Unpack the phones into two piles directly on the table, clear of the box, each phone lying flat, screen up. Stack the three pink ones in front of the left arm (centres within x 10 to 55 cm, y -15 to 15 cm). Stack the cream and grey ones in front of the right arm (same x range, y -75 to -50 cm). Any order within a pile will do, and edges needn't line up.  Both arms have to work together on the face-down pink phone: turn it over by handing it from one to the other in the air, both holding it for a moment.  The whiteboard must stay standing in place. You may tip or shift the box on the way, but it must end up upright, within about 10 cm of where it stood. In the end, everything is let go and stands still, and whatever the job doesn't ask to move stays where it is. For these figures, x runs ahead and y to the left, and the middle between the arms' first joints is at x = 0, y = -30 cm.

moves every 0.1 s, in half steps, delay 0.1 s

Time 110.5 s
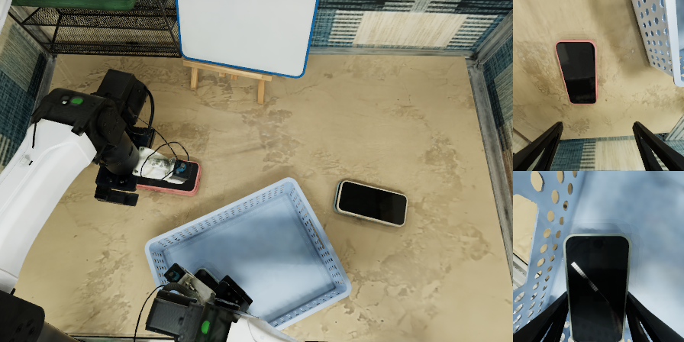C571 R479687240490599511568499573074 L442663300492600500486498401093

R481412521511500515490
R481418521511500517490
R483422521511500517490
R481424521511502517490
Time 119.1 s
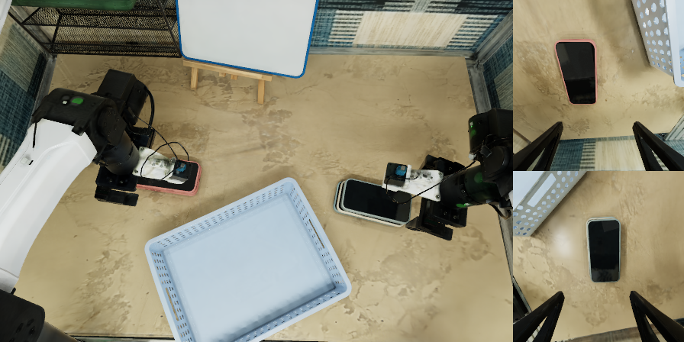C571 R574665287478597506530500595093 L442663300492600499486498401093

R498492500
hold
hold
hold
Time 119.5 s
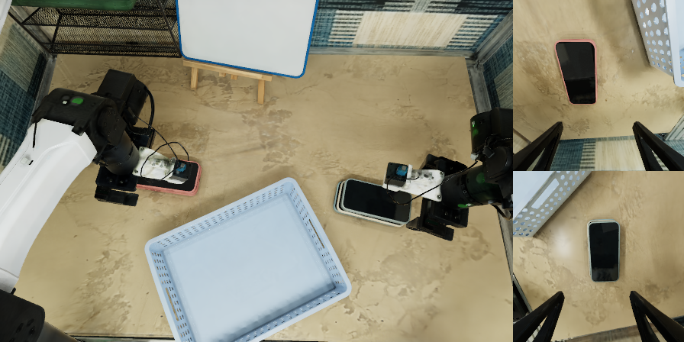C571 R574663287478597507529499596093 L442663300492600499486498401093

hold
hold
hold
hold
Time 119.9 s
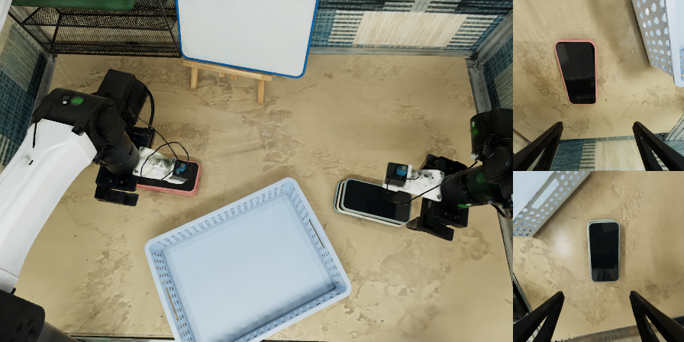C571 R574663287478597507529499596093 L442663300492600499486498401093

hold
hold
hold
hold
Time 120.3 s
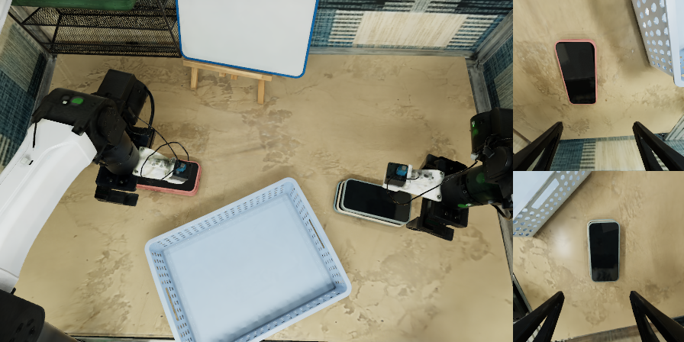C571 R574663287478597507529499596093 L442663300492600499486498401093

hold
hold
hold
hold
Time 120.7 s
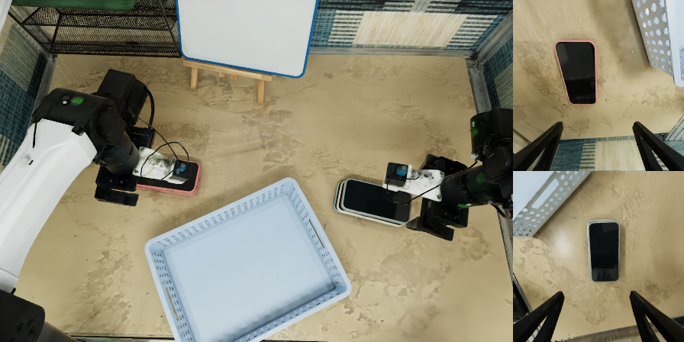C571 R574663287478597507529499596093 L442663300492600499486498401093

done
